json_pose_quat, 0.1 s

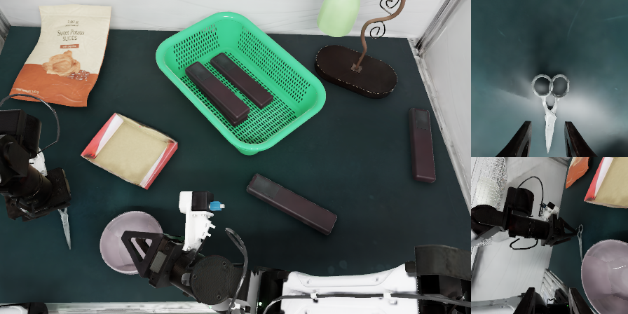R 142 132 163, 51 84 -19, 20 -33 -92, 33. L 241 330 41, 6 3 -100, 39 -92 -1, 36. Camera -7 6 728, 47 -5 -88, -1 -100 5
{"right": {"position": [0.142, 0.132, 0.163], "rotation": [0.573, -0.769, 0.073, -0.274], "gripper": 0.033}, "left": {"position": [0.241, 0.330, 0.041], "rotation": [0.010, -0.979, -0.198, -0.034], "gripper": 0.036}}

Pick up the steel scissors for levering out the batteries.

{"right": {"gripper": 0.032}, "left": {"position": [0.245, 0.330, 0.030], "rotation": [0.009, -0.981, -0.191, -0.035]}}
